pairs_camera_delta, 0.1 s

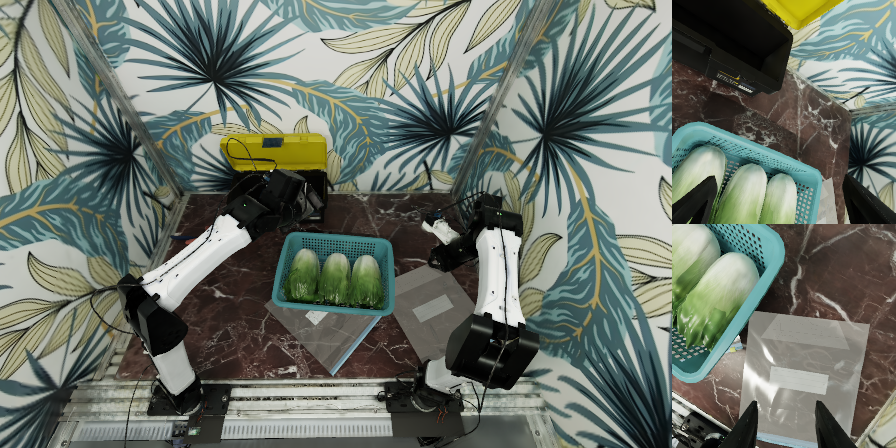R 272 98 773, -27 37 89, 85 -34 40, 42. L -86 -45 795, 28 -14 95, 78 -54 -31, 93. Camera 883, 1 -62 -79

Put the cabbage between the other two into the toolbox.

R: position x=-27 y=+0 z=+18 rotation rx=-9.0 ry=-11.5 rz=+15.6 grip=+1 | L: position x=+33 y=+65 z=+21 rotation rx=-11.3 ry=-1.6 rz=+15.6 grip=+1
